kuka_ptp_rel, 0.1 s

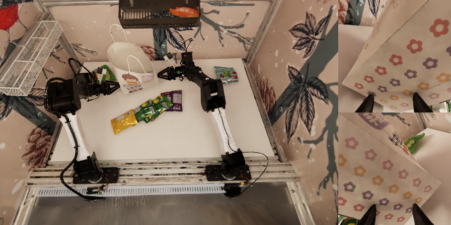R joints 15 161 134 -6 -78 2, 546 10 90, -8 99 -11, 83 1 -56, 50. L joints 14 134 80 8 83 11, 490 253 75, 32 -94 -11, -76 -32 57, 50. Camera -182 -43 855, 52 0 -85, -2 -100 -2

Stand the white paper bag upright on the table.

R: PTP_REL {A1 0.07, A2 3.06, A3 6.98, A4 -7.73, A5 1.00, A6 -3.56}
R: GRIP(49.8)
L: PTP_REL {A1 -0.09, A2 0.85, A3 1.93, A4 -4.85, A5 -1.10, A6 3.62}
L: GRIP(50.4)
